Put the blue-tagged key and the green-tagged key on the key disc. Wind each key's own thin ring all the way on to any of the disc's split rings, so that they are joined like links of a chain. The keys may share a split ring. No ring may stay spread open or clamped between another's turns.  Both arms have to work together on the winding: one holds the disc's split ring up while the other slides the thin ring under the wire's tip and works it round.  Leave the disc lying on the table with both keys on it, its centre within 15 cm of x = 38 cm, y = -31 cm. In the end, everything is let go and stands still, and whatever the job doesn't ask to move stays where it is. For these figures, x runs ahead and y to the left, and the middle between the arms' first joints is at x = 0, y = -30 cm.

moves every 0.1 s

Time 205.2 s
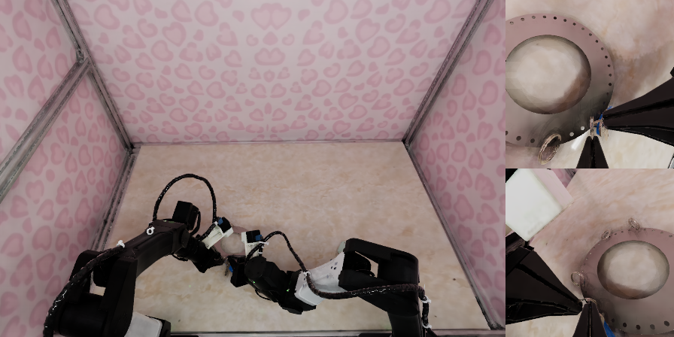C550 R481709338433543560572555542002 L474715335554584504560465428001

R511509506500504496498
R511509506500504496498
R511509506500504496498 L502502501
R511509506500504496498 L504503503
R511509506500504495498 L504504503
R511509506500504495498 L506505505
R511509506500504496498 L507506507
R511509506500504496498 L508507507
R510508506500504496498 L507505508
R509507506500504497499 L506504508
R508506506500503497498 L505503507
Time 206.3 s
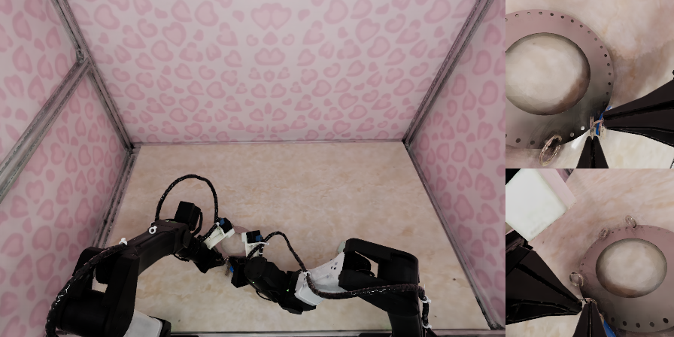C550 R482710338434544560574554541002 L475716335553584503560464429001

R508505506500503498498 L505503507
R508504506500503498498 L505503507
R508504506500503498498 L505503507
R507504505500503498498 L504502507
R506503504 L502500506
R504502503 L501499505
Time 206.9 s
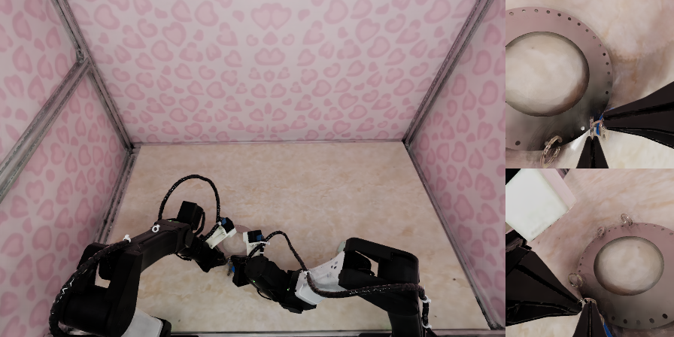C550 R483711339435546561575553540002 L476717336554584503560464429001

R503501502 L500499504
R503502502 L500499503
R502502501 L499499502
R502501501
R502502501
R502502501
R502501500 L500499500
R502502500 L500499499
R502502500
R502502500
R502502500
R502502500
R502502500
R502502500
R502502500
R502502500
R502502500
R502502500
